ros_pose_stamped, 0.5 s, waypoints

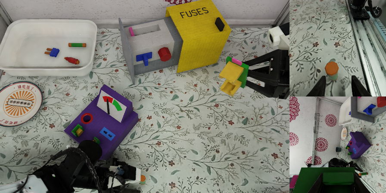R 284 -205 323, 29 91 -28, 13 -33 -94, 40. L 108 29 47, -5 -86 -51, -100 4 3, 40. Camera 15 5 708, 49 -1 -87, -1 -100 0
right_pose: {position: {x: 0.2839, y: -0.2053, z: 0.3234}, orientation: {x: -0.800, y: 0.033, z: -0.156, w: 0.578}}
right_gripper: {position: 0.0399}
left_pose: {position: {x: 0.1081, y: 0.0293, z: 0.0466}, orientation: {x: 0.608, y: -0.621, z: 0.335, w: 0.365}}
left_gripper: {position: 0.0397}

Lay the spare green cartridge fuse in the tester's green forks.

right_gripper: {position: 0.0000}
left_pose: {position: {x: 0.1163, y: 0.0134, z: 0.0381}, orientation: {x: 0.608, y: -0.614, z: 0.360, w: 0.353}}
left_gripper: {position: 0.0297}
